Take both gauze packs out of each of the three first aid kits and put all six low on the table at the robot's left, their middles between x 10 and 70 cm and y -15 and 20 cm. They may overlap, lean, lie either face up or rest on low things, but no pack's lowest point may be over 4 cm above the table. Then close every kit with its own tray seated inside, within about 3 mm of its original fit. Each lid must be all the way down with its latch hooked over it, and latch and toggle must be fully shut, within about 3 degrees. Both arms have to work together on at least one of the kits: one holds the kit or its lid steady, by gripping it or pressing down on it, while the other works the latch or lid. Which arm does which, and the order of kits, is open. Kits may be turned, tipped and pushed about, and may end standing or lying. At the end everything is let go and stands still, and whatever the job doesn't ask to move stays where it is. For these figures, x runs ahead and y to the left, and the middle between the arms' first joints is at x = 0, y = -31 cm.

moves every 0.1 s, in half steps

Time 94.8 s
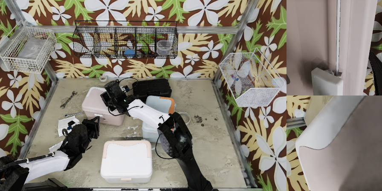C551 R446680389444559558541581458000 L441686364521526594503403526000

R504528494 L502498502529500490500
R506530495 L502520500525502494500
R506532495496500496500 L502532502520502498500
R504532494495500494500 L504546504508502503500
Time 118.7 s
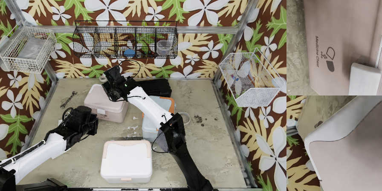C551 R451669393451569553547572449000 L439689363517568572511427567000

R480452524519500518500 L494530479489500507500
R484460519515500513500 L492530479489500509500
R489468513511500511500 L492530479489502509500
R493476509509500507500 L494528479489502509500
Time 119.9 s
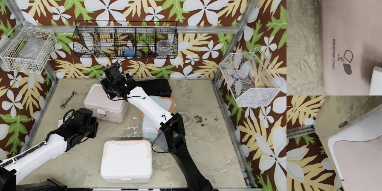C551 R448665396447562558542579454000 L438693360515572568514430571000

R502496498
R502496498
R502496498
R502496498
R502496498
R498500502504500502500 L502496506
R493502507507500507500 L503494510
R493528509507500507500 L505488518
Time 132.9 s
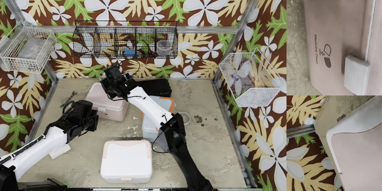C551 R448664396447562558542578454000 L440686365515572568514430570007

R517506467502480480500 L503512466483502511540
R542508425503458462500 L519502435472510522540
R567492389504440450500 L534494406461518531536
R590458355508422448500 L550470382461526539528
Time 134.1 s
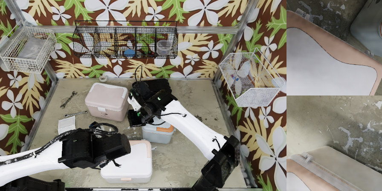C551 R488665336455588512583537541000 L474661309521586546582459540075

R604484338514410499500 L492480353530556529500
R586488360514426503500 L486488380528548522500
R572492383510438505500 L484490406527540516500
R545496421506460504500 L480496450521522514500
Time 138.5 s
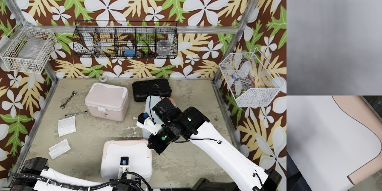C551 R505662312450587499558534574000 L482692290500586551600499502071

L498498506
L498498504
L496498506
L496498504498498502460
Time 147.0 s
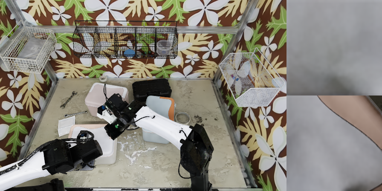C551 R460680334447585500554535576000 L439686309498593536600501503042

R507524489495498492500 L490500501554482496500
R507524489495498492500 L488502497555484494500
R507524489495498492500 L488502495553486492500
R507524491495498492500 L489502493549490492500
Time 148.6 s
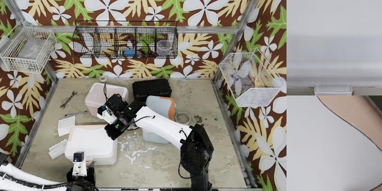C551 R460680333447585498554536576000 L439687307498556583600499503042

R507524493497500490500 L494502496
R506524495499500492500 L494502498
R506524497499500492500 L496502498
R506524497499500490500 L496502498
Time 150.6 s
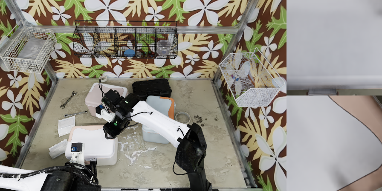C551 R462677332455589494551531580052 L442677307504569572600493502064

R474412504543450558517 L481506514493502515500
R478408502549448564505 L485508509493502513500
R477400508553448568500 L488514501493502511467
R473396510556448571500 L488518499493500509467
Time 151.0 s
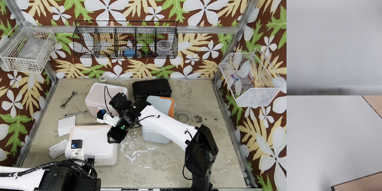C551 R465678331444583493528527592063 L441676309503569572600493502040

R471398508561450569500 L486526497495500510483
R471402506563450569500 L484534495495498510500
R473402506565452567500 L483538493495498512500
R473398508567452568500 L483536489495496510500
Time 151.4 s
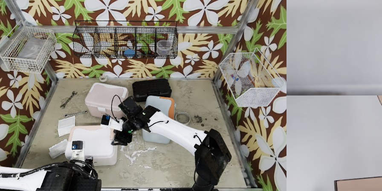C551 R466679330431573494504512599063 L441679309503569572600494502032

R475396508571454566500 L485536483493496509500
R477394506573456564500 L486536479493498509500
R480392504573458564500 L485534483495498510500
R482390505575458564500 L483534487495498510500
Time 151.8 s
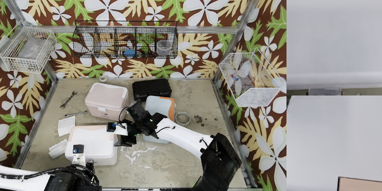C551 R467680330421561496486488598063 L441683307504569572600494501032

R486390505577460562500 L483530493495496512500
R488390501579462563500 L480524496495498512500
R490390499581464561500 L482520497495498512500
R490390499581464559500 L480518496495498512500
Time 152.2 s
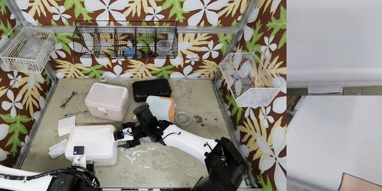C551 R468680330413549498476461589063 L441684306503569572600494502032

R490392499584466557500 L482516497495498512525
R492394499586468555500 L482514497495498512525
R492400495586470553500 L480514496495498512513
R492400495586472551500 L480514498495498512500
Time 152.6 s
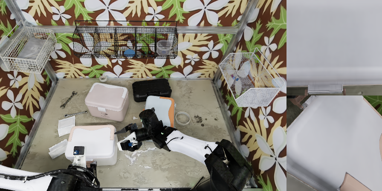C551 R470680329407537499473435571063 L441685306503570571600494502056

R492406495580474547500 L482512499495498512500
R494410496575476542500 L486508499497498510500
R494412496559482537500 L490504499499500508500
R494420496544486530500 L492502501
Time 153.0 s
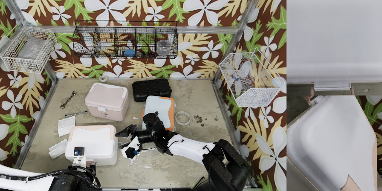C551 R470680328405530499474419553063 L440686306500571570600498502056

R492418497532488527500 L494500502
R492418497526490524500
R492420499524492524500
R492422499522492522500
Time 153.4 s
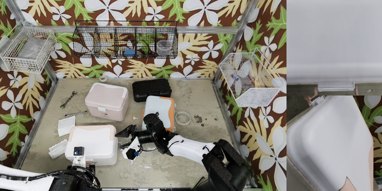C551 R470680328404528498475416549063 L439686306499571570600499502056

R492422499520492522500
R492422499520492522500
R494428500518494520500
R494440503515496515500
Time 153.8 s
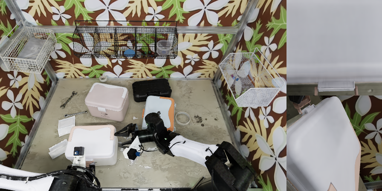C551 R470674327403522497479412543063 L439686306499571570600499502056

R494462503509498511500
R496484506
hold
R500504502
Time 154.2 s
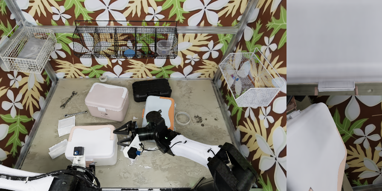C551 R469669328402518497482410539063 L439686306499571570600499502056

R500506502
R500506502
R500506502
R500506502
R500506502
R500506502
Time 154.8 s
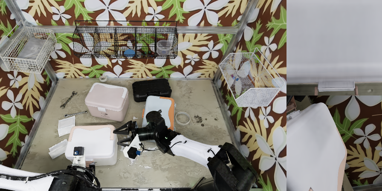C551 R469669328402518497482410540063 L439686306499571570600499502056

R500506502
R500506502
R500506502 L504498502
R500506502 L505498506500502500500
R500506500 L505498510
L507498515
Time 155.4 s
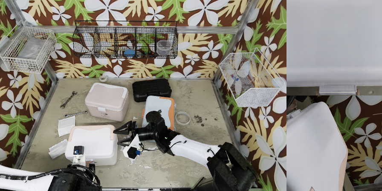C551 R469670328402518497482410540063 L439686307499571570600499503056

L507498517
L507498517500502500500
L507498515
L507498511502500498500
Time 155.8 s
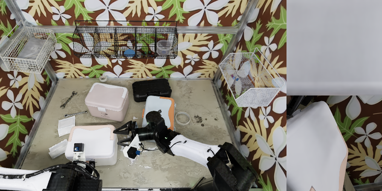C551 R469670328402519497482410540063 L438686309498572570600500504056

L507498507
L508498505
L508498503
L508498503
L508498503
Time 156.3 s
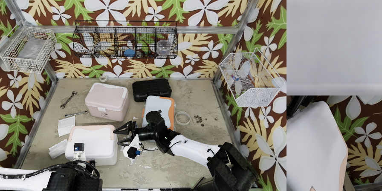C551 R469670328402519497482410540063 L439686309498572570600499504056

L506498502
L504498502
hold
hold
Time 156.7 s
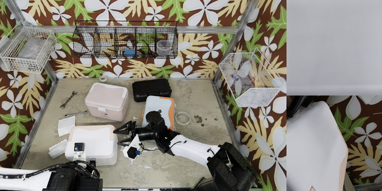C551 R469670328402519497482410540063 L439686309499571570600498504056

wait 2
L502500500
L502500502500502502500
L502500504
L502500506
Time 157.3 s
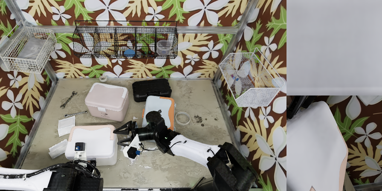C551 R469670328402519497482410540063 L439686310498571570600499503056

L502500506
L502500506
L500500506
L500500504
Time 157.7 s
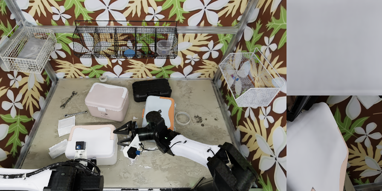C551 R469670328402519497482410540063 L439686311498571570600500503056

L500500502
L500500502
hold
L500500500500498498495
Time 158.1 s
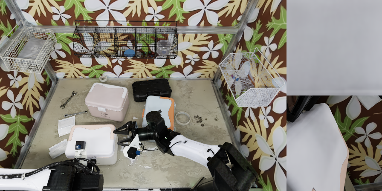C551 R469670328402519497482410541063 L439686311499571570600500503055

L500500500500498498495
L500500500500498498492
L500500500500500498492
L500500500500500498492
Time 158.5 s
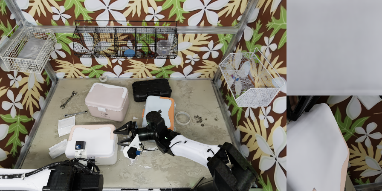C551 R469670328402519497482410541063 L439686311499571570600499503044

L500498500500498498492
L500498500500498500492
L500498500500500500492
L500498500500500500492
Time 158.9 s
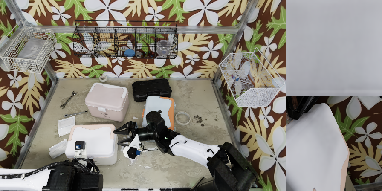C551 R469670328402519497482410541063 L439686311499571571600499503032

L500498500500500500492
L498498500500500500495
hold
hold
L498498500500500500506
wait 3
L498498498496502504500
L498498496492504505500
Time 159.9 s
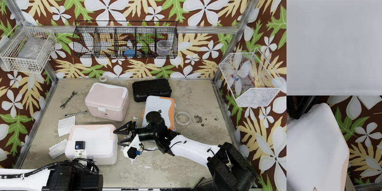C551 R469670328402519497482410541063 L439686311499571570600499503030

R500498502 L498490494483504507500
L499482492475506508500
L499472492467508507500
L499468492463512507500
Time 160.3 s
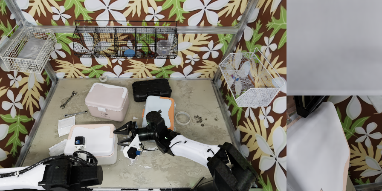C551 R469670328402519497482410541063 L439682312498577563600499504030

R500498502500498500500 L498462494459512507500
R500498504 L500460496459514505500
R500498504 L502460500461512505500
R500496504 L506464502466510503500
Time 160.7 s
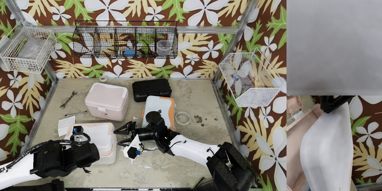C551 R469671328402519497481411541063 L438674314498587549600499506030

R500494506 L510472503474510502500
R500492506 L510478505480508500500
R498492506 L510486503488508499500
R498492504 L510492503492506499500
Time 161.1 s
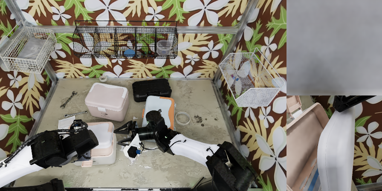C551 R469670329402519497481411541063 L438671315498591542600499506030

R498494502 L510496501496506500500
L510498501498506500500
L510498501498506500500
L510498501498506500500
L510498501498506500500
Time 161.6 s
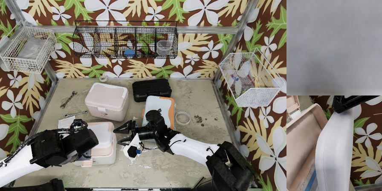C551 R469670329402519496481410541063 L438670315498591541600500506030

L508500501498506498500
L508500499498506498500
L508500499
L508500499
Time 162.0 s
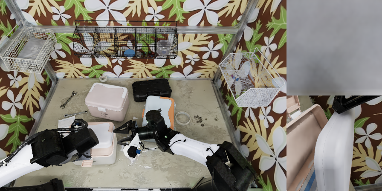C551 R469670329402519496481410540063 L438670315498591541600500504030

L506500498
L506500498
L506500498
L504500500
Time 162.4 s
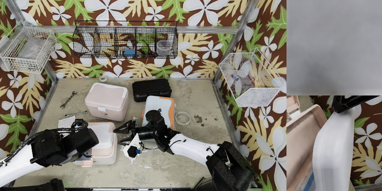C551 R469670329402519496481410540063 L439670315498591540600500503030

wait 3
R494500502
R488500505502502500500
R472502504
R460502503
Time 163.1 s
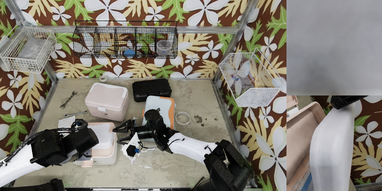C551 R467671330402520497481411541063 L439670315499592540600500503030

R452500498
R452498498500502502500
R464490501
R474484504500502502500
